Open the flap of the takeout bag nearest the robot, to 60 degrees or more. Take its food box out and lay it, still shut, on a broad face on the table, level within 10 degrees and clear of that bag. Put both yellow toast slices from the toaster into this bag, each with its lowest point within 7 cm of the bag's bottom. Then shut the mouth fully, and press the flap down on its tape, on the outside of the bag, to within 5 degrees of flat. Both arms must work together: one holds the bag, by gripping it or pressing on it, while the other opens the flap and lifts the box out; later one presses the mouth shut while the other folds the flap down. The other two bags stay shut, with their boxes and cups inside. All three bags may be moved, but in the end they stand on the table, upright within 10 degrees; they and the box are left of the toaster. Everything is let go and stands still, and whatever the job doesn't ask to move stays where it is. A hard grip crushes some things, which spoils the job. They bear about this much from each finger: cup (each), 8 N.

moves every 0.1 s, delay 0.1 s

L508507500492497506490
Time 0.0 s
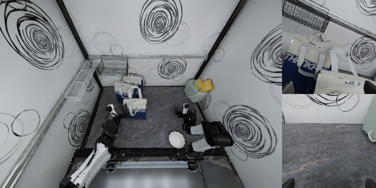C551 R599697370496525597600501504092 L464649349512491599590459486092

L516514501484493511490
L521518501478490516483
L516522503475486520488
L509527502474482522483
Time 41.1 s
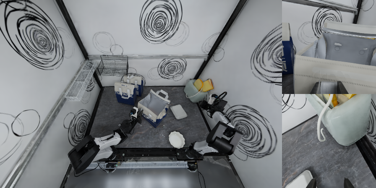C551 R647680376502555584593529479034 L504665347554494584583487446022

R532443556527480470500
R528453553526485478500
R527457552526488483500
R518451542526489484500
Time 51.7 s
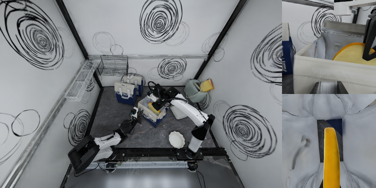C551 R531667350484597521574498567009 L504665347555494584583488445022

R512570507493501482492
R512568507496501487492
R510561507498500490492
R508554507499500491492
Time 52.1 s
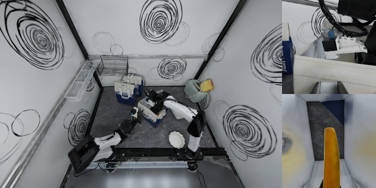C551 R533685350496599512575495567009 L504665347555494584583488445022

R508547505499500491492
R510545503498500491492
R511538501497500490492
R513532500497500490492
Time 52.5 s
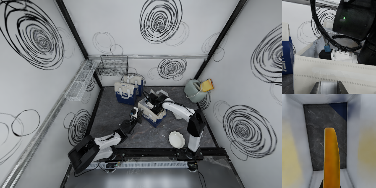C551 R532694352494599514575495566009 L504665347555494583583488445022

R514527498496500489522
R514526498496500489522
R513524498496500489517
R507520502498500492500
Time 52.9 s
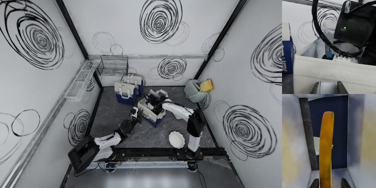C551 R535697351499599511574493567030 L504665347554494584583487446022

R504515504499500495500
R501508503
R499480503
R498456502
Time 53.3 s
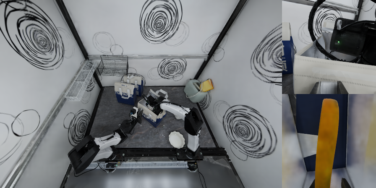C551 R536701351505599510574490567030 L504665347554494584583487446022

R492431500502499506500
R488419495502499511500
R494418484505499517500
R499416476508498523500
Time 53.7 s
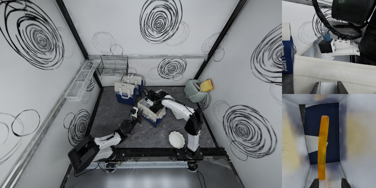C551 R533680354497599516574492567030 L504665347554494584583487446022

R511412467514498526500
R517407465520498528500
R527418460525498529500
R531428460529498531500
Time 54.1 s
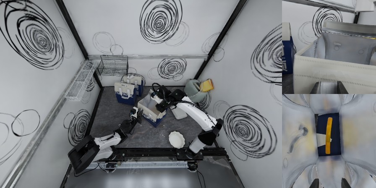C551 R540655342475591532575497566030 L504665347554494584583487446022

R539446469530500530500
R542453483531502530500
R548470510527508524500
R551484529524511518500
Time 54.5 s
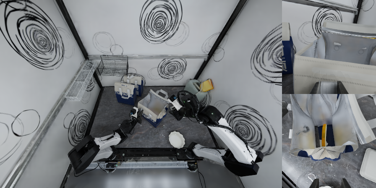C551 R558646332461575554579498561030 L504665347554494584583487446022

R553493542521513513500
R553498546521511511500
R553496546523509510506
R553493547525509508506
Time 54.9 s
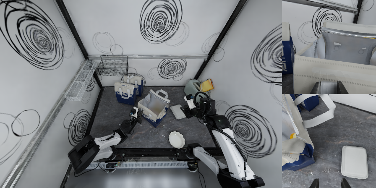C551 R583652343472564571593500537031 L504665347554494584583487446022

R553488548527508507505
R555486550528509505500
R559487552528511504500
R561487552528512502500
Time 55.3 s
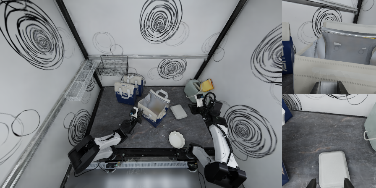C551 R608662357486553584599504514037 L504665347554494584583487446022

R563483553529514502500
R567481553529515501500
R569479552529516500505
R571478551528518500505
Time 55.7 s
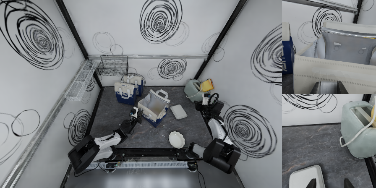C551 R631671371501541591599509495039 L504665347554494584583487446022

R567477548528518499500
R564475546527519498500
R559468544527516497500
R555464544527513495500
